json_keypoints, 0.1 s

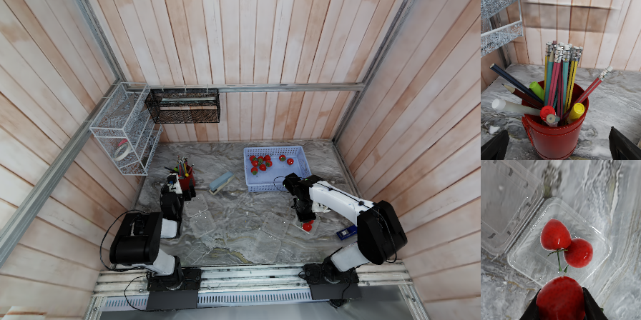R 209 -233 82, -4 -21 -98, -100 -5 5, 35. L 377 316 130, 98 6 -17, 7 -100 4, 94. Camera -125 51 900, 63 -2 -78, -3 -100 -1
{"right": {"points": [213.5, -208.6, 199.1, 236.7, -232.1, 80.4, 181.7, -234.6, 83.0]}, "left": {"points": [258.8, 308.0, 151.2, 380.7, 258.8, 132.3, 372.7, 372.4, 128.3]}}

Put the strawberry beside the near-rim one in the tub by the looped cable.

{"right": {"points": [212.7, -209.0, 199.5, 233.6, -233.1, 80.9, 181.5, -235.8, 83.7]}, "left": {"points": [258.8, 308.0, 151.3, 380.8, 258.8, 132.5, 372.7, 372.4, 128.5]}}
